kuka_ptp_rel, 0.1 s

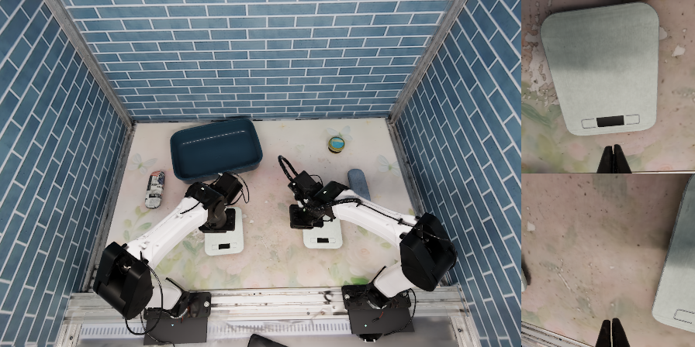R joints 41 89 61 -49 -12 42, 218 -75 90, 3 30 -95, 0 -95 -30, 0. L joints -35 83 62 -65 -2 -32, 213 166 113, 8 -1 -100, -5 -100 1, 0. Camera -112 43 980, 51 -1 -86, -4 -100 -1

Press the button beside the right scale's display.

R: PTP_REL {A1 -0.98, A2 -1.52, A3 -0.94, A4 -1.79, A5 1.32, A6 -1.13}
L: PTP_REL {A1 -2.25, A2 1.11, A3 -0.52, A4 0.95, A5 0.56, A6 -2.21}
